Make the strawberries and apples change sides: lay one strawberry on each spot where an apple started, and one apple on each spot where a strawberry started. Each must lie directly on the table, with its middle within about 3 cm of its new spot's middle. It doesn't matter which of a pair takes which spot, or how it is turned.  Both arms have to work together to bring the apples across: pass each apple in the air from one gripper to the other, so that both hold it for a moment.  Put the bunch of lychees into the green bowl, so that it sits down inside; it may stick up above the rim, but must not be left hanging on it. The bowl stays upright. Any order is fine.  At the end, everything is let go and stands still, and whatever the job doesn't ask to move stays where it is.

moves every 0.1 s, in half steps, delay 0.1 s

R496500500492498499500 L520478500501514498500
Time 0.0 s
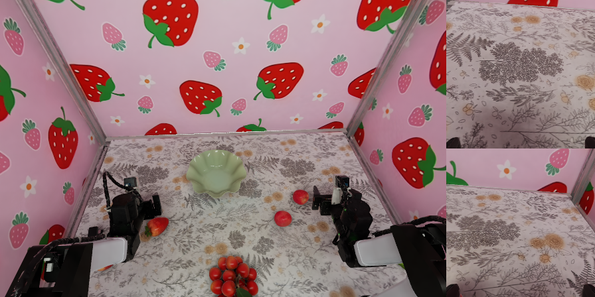C548 R590676363509526596599488494096 L429684360488549587599499515096

R488500501486494498500 L541456501500530496500
R483512495465490495500 L548434475492552499500
R479520493450488495500 L547420453486570502500
R473538477431486493500 L534464412473582506495
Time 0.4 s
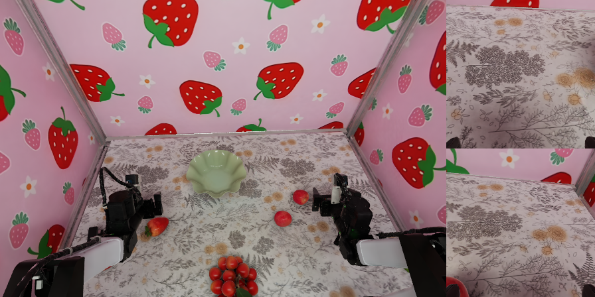C548 R589676363507537593599487498096 L433674358503549587600497498096

R471562457416484493500 L534522379460592506495
R470560450412482492500 L539568362453598508495
R471546448414482493500 L545574358458600506500
R466524452416480491494 L540548380471600507500
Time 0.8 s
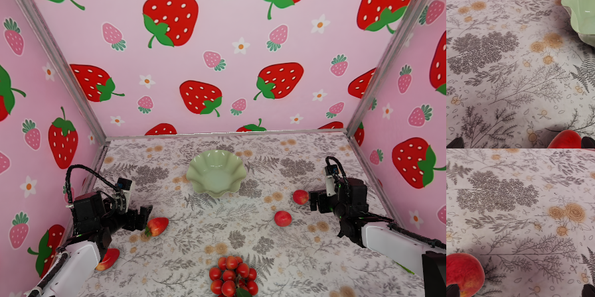C548 R585679361502566575598485510096 L431677343529565570593498463089

R466516452416480491494 L532532398482598507500
R466516452412478492495 L524520425491584505500
R466512448410478491500 L521512442498572504500
R468504449410478491500 L526504457501550498500
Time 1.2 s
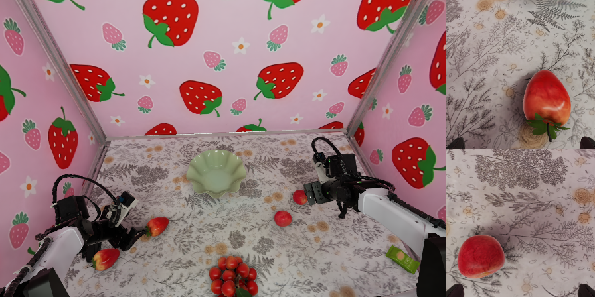C548 R580677363499585552597487523090 L430681334546573551575499434089

R467500446412478492500 L526498470502532495500
R469498456418480492500 L526494476501518492500
R470496463425480491500 L521492483500512489500
R474496475441484494500 L519492487499508488500
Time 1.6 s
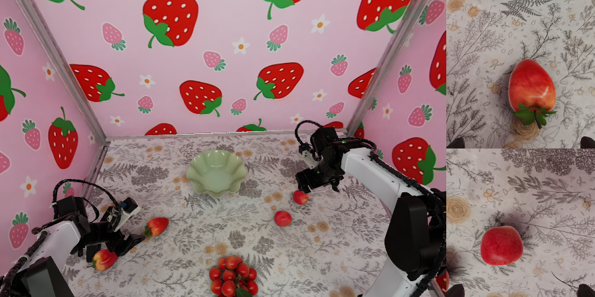C548 R574675366499598521593494535089 L431682331551574544564502423089

R477496483456486496500 L518492488499506488500
R489498471467492496500 L515494491498504490500
R496500465475494498500 L510496493499502493500
R498500460479496497500 L503498497
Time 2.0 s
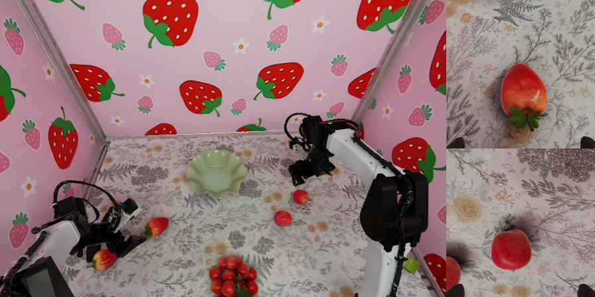C548 R571675369500600506591498541089 L433682330554572543562500421089

R497500466483496499500
R499500473487496499500
R497500477489496500500
R497500481491498500500
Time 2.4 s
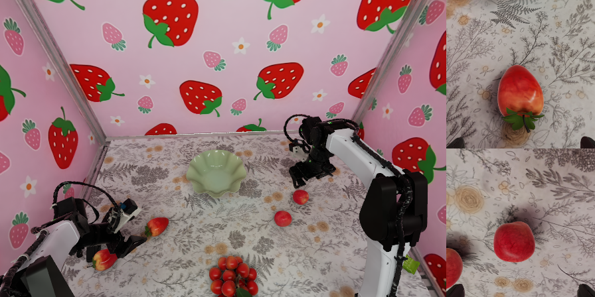C548 R571675367500600502591499541089 L433681330556571542561499421089

R498500486493498501500
R499500493
hold
hold
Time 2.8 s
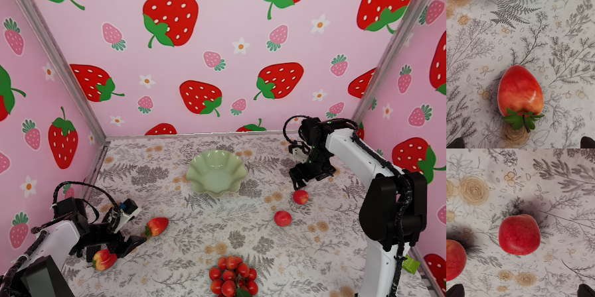C548 R570674365500600499591501542089 L433681330556571542561499421089

hold
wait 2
R495522526513500501500 L491508535514492508500
R492544549523500503500 L484516572528486515500
R493580532514500502500 L511546564519484511500
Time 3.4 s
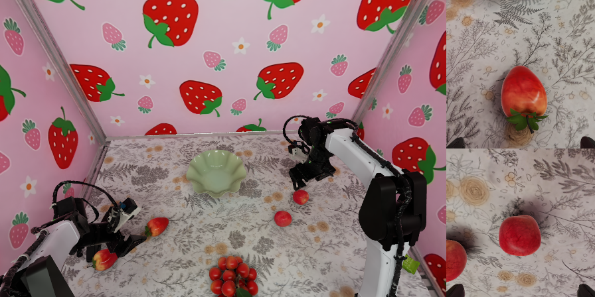C548 R570675366500600500590500543089 L432681332554571546563502422089

R496606509504500500500 L541572540504486502500
R500602496498500499495 L547576523493490497495
R500590496498500499495 L537566521492490499495
R499562497501500498500 L524548519493490501495
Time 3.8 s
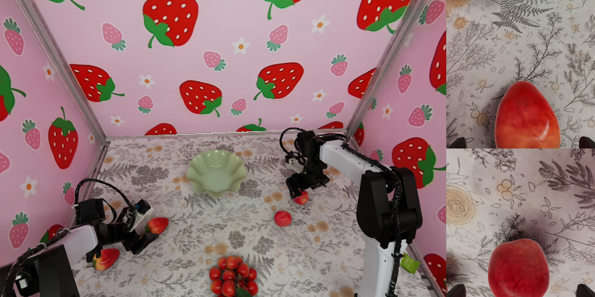C548 R570690365500600498590501543086 L440692336554570547564502423086

R500548496501500498500 L522542510493494501500
R500530496 L511528505494494504500
R502520496 L502520501496494505500
R501514498501502498492 L498512499498494505492
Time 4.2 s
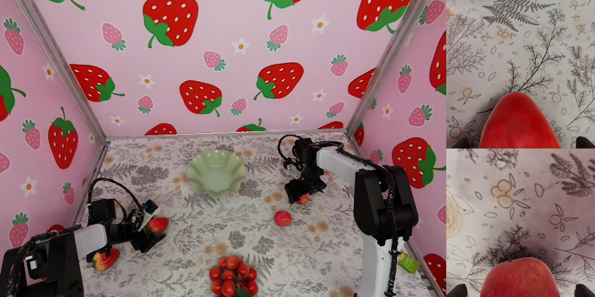C548 R570697364500600498590501543085 L444696338555570545565498424082

R502512496501502498492 L498512499498496505492
R502512495498502499484 L500512496498498505484
R503512493498502499484 L500512496498498505484
R502508495498500499484 L500510496498498504484
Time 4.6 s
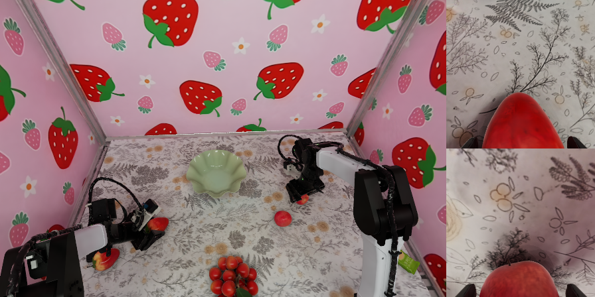C548 R570697365500600498590501543068 L443697338554571546566498425065

R502506496501500498484 L499506497499498502484
R502502501501500498484 L497502501499498502484
R500500500501500498484 L498502499499500502484
R500498500500500500484 L498502499499500502484
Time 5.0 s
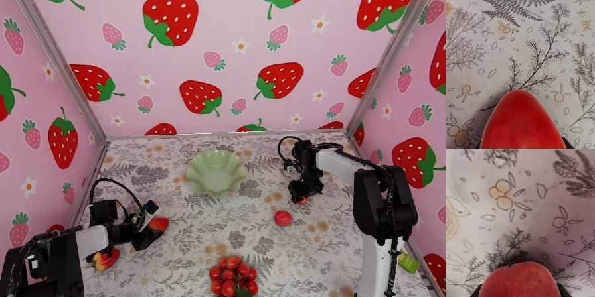C548 R570698364500600498590501543052 L443698337553571546567498425052

R500498500500500500484 L498502499499500502492
R500498500500500500492 L500502500500500500492
R500500500500500500492 L498500499500500500492
R500482500500500500492 L498484499
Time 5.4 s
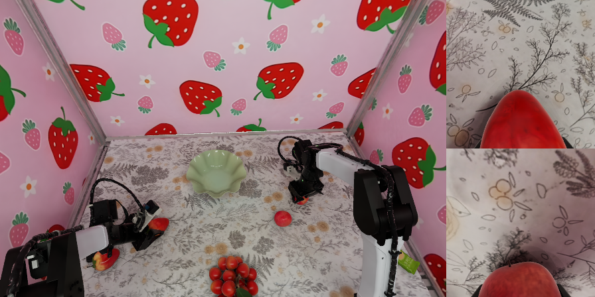C548 R570698364500600498590501543051 L443698337553572546567498425052

R500464500 L500466500
R500448500 L500450500
R498432504 L499434502
R500438504 L501446503
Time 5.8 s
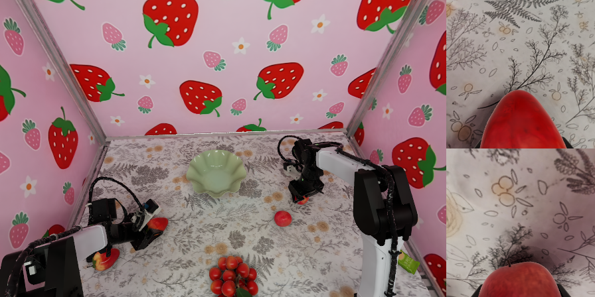C548 R570696364500600497590501543051 L443695337552572545567499426052

R501450503 L504466500
R502460501 L504484495
R501462503 L504488500
R501462507508502501490 L503486503
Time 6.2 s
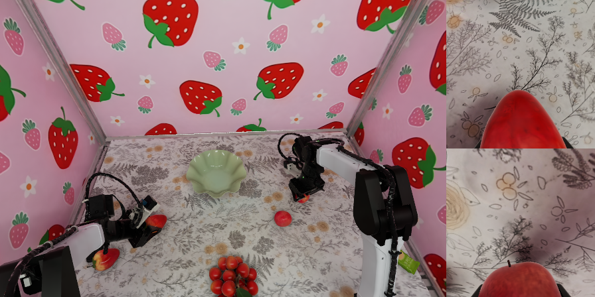C548 R570694363501600495590502543051 L443691337552573545567498426052

R500466509508502501490 L502484505
R499478506 L502484505
R500492504 L502486505
L503490503
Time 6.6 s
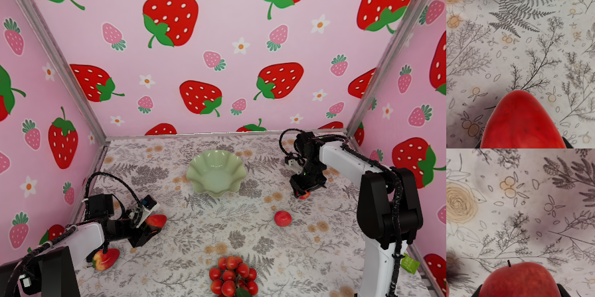C548 R570689364500600499590501543051 L443690337552573545567498426052

R501504498 L504494502
R502504501 L504494502
R502504501 L504496502
R500504500 L502496501
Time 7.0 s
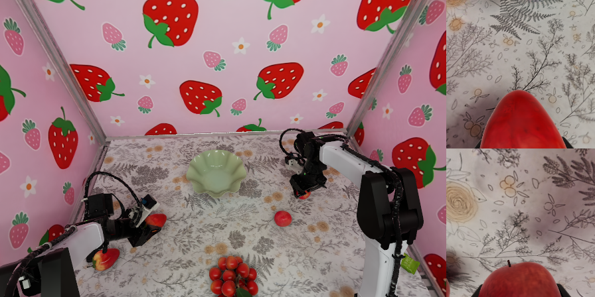C548 R570689364500600499591501543051 L443690337552572545567498426052

R500504500
R502504501
R502504501
R500504500
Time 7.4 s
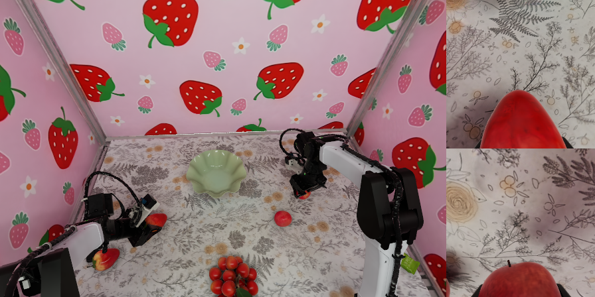C548 R570689364500600499591501542051 L443689337553572545567498425052

R500504500
R489494506506512516490 L514480513498492504490
R480482511512524532490 L527462523497486507490
R483464499518540543490 L573438539503486508490
R491444490521552551490 L605430550506486507490
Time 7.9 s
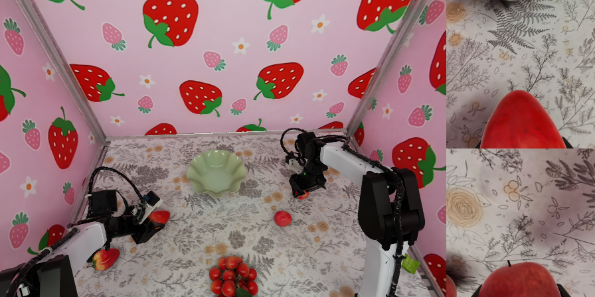C548 R568689364494600500593505537051 L448685339553571546566499425052

R497430488522558554490 L632450547502488505490
R495428491523560556490 L637466552498484504490
R493434490522558558490 L637484552497482503490
R492438488522558560490 L638498554496480505490
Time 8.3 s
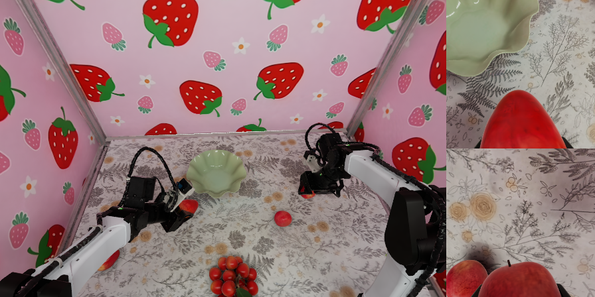C548 R571679360474595515596524510051 L474675343555571543561500421052

R493436486522558560490 L638504554498480505490
R492432488522556560490 L641504558499480506490
R491428485520554564490 L641502562502482505490
R488424482518550567490 L641502562504482506490
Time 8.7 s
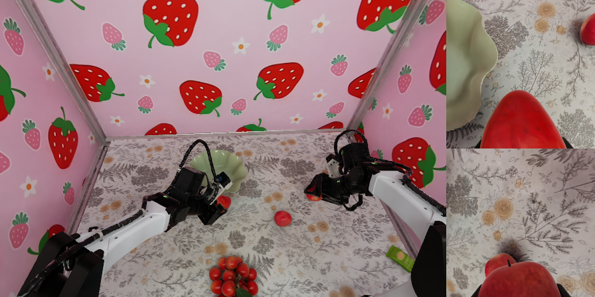C548 R572671353459585533586548484051 L501675347555574539560497420052

R489422475517544571490 L643508558504484506490
R490416474516538573490 L640514553501486507490
R492410473518532573490 L641522551500488509490
R495404472520528574490 L639528551500488511490
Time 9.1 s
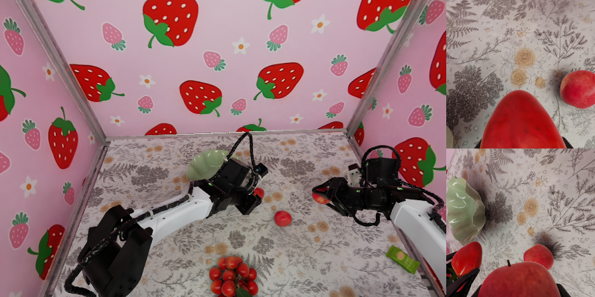C548 R573662347447568550561572467051 L529674354556574539559497420052

R499398473522522575490 L630534547500488509490
R503394473524518574490 L619540542502488510490
R507402470524518570490 L614548544505488504490
R505410463521516566490 L616554549509490500490
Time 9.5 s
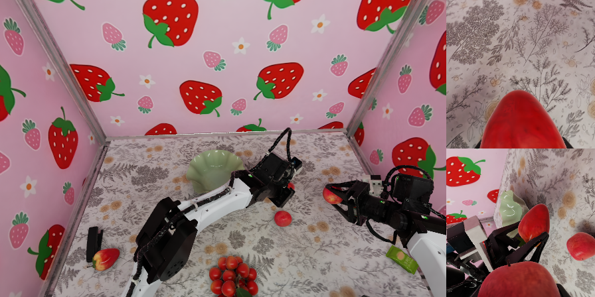C548 R576648340438540567521591465051 L557675360557573538558497419052

R503432464514514557490 L593580543509490500490
R501450468508510547490 L569602537508490501490
R497470481503502532490 L527608523504490506490
R497480492505498519490 L507594518503490508490
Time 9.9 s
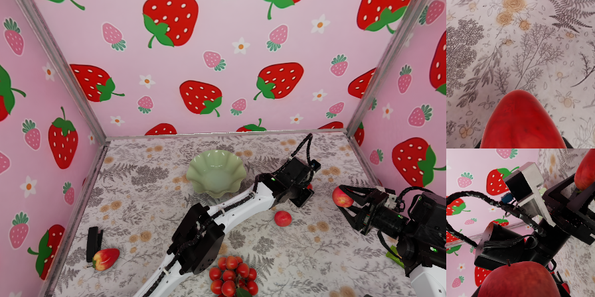C548 R577641335438524575496594467051 L571686363559571539558497418052

R497486501507496510490 L495566515506490507490
R497490501508496501490 L493554516507490505490
R499490502509496500490 L494546515507492505490
R499490502510496498490 L494542515507492505490
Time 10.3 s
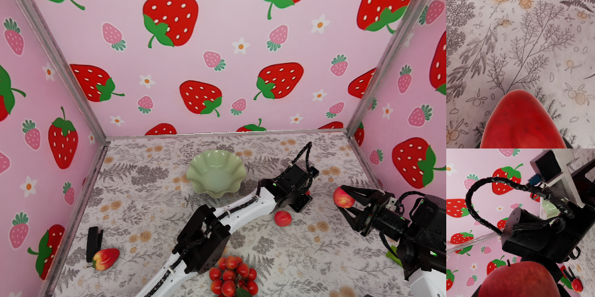C548 R577640334437521575490593465051 L571693363557573537558496419052

R499492502510496498490 L497534516507492503534
R499496502508498497490 L495534515507492503534
L495536515507492505521
L494536515507492505500
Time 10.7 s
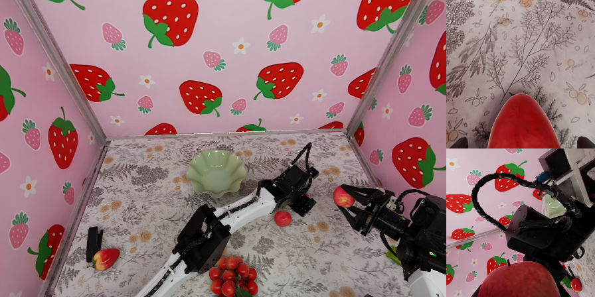C548 R577639334436519575491594468051 L571694363557573538558497419084

L494530513505492504500
L497520507503494503500
L505474509507496494500
L512434507511498485500
